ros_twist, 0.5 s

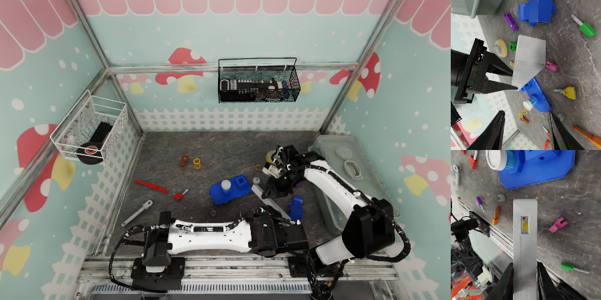R 228 -124 160, -14 56 -82, 20 -79 -58, 24. L 132 -102 211, 69 -21 -70, -65 26 -72, 48. Camera -115 47 883, 63 -1 -78, -1 -100 0

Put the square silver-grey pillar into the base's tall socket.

right_twist: {linear: {x: 0.000, y: 0.000, z: 0.000}, angular: {x: 0.00, y: 0.00, z: 0.00}}
right_gripper: {position: 0.011}
left_twist: {linear: {x: -0.001, y: 0.000, z: -0.001}, angular: {x: 0.00, y: 0.00, z: 0.00}}
left_gripper: {position: 0.047}
